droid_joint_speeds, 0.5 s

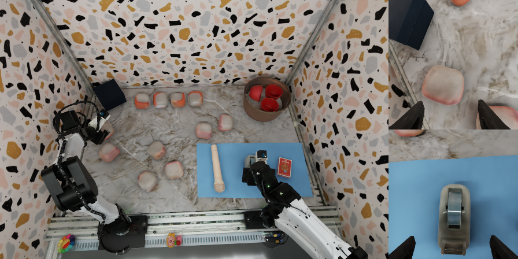R joints 29 35 20 -39 21 27, 195 -265 83, 65 -5 -76, -8 -100 -1, 86. L joints 25 99 66 -25 23 57, 409 426 113, 62 -15 -77, -53 -80 -27, 61. Camera -89 21 978, 49 -3 -87, -4 -100 1

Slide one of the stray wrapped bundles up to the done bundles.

[-0.01, -0.01, -0.01, 0.00, -0.01, -0.01, 0.09, 0.06, 0.63, 1.00, -0.90, -0.22, 0.64, 0.36]
